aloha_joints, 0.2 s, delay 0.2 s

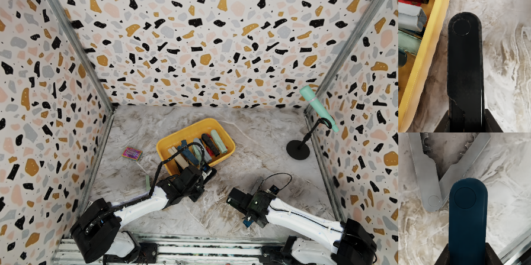R joints 56 76 48 -68 20 101, 149 -192 95, 26 -27 -93, -70 -72 1, 30. L joints -46 85 46 -15 -1 -2, 253 44 93, 43 -42 -80, -70 -72 0, 28. Camera -90 33 986, 57 2 -82, 2 -100 -1
[-0.803, 1.478, 0.800, -0.256, -0.022, -0.030, 0.30, 0.979, 1.318, 0.843, -1.181, 0.355, 1.754, 0.32]

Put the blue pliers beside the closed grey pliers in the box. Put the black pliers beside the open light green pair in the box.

[-0.788, 1.448, 0.884, -0.375, -0.012, -0.015, 0.00, 0.979, 1.317, 0.843, -1.181, 0.355, 1.754, 0.00]
